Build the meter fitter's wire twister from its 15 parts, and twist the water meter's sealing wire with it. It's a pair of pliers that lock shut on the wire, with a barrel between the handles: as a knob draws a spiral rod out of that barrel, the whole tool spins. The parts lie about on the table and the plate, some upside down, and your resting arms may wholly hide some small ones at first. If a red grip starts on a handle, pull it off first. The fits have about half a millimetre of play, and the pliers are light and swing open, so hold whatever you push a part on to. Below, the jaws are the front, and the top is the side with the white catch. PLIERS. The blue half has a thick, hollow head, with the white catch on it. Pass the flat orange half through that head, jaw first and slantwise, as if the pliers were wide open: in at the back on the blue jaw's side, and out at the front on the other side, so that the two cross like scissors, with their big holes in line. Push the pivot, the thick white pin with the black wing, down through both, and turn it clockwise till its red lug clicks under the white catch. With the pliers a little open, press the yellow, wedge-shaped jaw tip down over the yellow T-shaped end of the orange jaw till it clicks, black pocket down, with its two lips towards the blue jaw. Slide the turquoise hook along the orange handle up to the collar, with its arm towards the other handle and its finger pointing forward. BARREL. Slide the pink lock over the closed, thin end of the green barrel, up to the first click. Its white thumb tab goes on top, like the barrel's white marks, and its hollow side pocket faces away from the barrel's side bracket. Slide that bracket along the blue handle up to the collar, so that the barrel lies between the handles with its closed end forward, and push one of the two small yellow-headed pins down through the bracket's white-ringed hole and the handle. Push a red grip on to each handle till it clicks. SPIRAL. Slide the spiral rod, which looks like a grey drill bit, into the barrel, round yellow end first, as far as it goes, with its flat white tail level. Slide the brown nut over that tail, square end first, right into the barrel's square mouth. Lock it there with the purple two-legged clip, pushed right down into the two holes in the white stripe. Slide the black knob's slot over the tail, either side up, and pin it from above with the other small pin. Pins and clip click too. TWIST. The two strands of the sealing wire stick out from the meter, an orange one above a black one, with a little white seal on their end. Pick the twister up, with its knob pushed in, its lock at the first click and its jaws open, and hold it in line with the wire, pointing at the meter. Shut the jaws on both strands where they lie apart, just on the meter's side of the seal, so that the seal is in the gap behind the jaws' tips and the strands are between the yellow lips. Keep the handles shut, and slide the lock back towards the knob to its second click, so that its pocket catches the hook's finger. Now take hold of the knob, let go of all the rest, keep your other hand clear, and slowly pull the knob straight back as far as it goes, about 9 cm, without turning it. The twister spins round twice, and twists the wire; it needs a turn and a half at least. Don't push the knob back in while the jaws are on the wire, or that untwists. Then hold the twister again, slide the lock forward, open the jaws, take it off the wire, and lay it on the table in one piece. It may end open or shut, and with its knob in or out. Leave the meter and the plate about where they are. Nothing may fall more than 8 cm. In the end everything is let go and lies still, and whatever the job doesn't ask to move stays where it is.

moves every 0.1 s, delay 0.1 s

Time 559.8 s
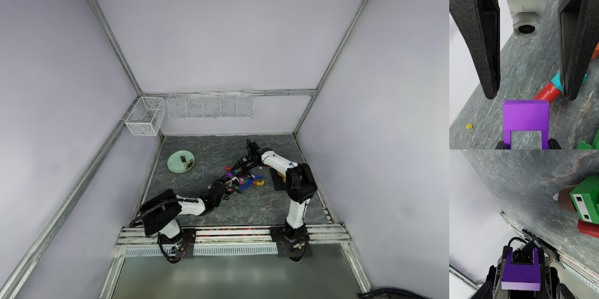C552 R511692352418552477557570456045 L502696349533530589556570456027

R501498501
R501497501
R500497500
R500497500
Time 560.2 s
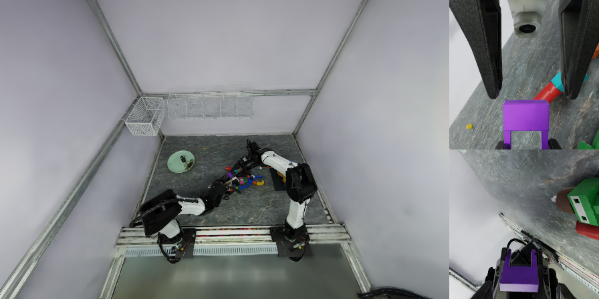C552 R512692352418553477557569456045 L502696349533530589556570456027

R499497500
R497498501502500500500
R495500500
R492502499
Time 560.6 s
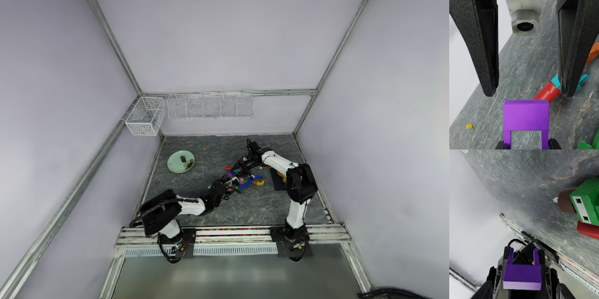C552 R511691352418553478557570457045 L502696349533530589556570456027

R492502497501499500500
R493502497
R496503498
R498502498
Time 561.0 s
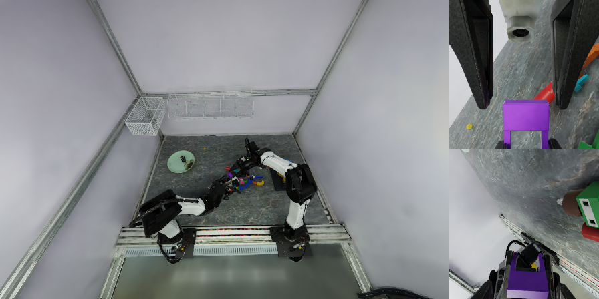C552 R509691352418553479557571458045 L502695349533530589557570456027

R499502498
R499502498
R499502498
R499502498
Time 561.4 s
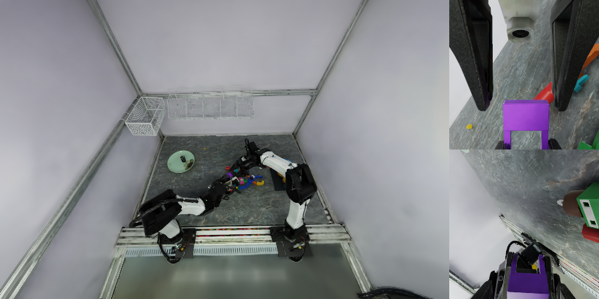C552 R509692352418554479557570458045 L502695349533530589557570456027

R500501498
hold
hold
hold
